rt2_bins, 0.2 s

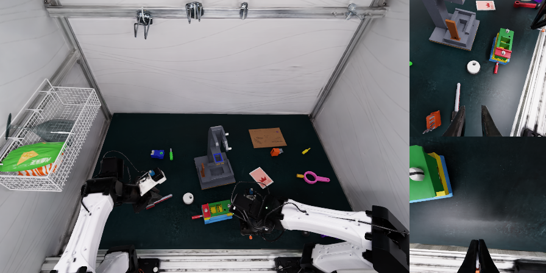R 126 -115 68, 18 4 -98, 5 -100 -3, 2. L 207 214 161, 29 -63 -72, -90 -44 3, 23. Camera -121 56 877, 64 -1 -77, -1 -100 1

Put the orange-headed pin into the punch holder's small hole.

0 132 117 138 132 138 111 255 137 114 146 136 134 120 192
